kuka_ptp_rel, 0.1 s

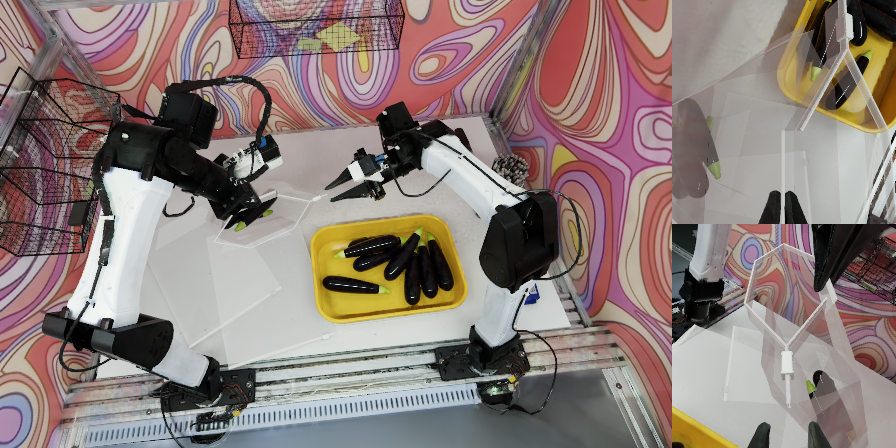R joints 21 107 96 -57 -76 -91, 305 -10 272, -27 94 -22, 86 33 39, 22. L joints -21 92 116 -93 20 41, 274 142 314, 19 -43 -88, -91 -42 1, 1. Camera -114 14 865, 50 -3 -86, -10 -99 -3

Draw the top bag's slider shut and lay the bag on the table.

R: PTP_REL {A1 0.41, A2 -0.56, A3 -1.17, A4 2.20, A5 0.37, A6 1.84}
R: GRIP(21.9)
L: GRIP(0.0)
